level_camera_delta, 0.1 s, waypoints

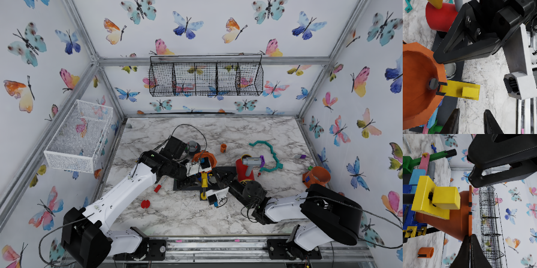R 54 700 372, -71 0 70, 0 -100 0, 4. L -18 688 325, 62 78 7, 15 -3 -99, 30. Camera 881, 0 77 63, 100 0 0

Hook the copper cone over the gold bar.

R500498499500500501496 L497474503496470507499
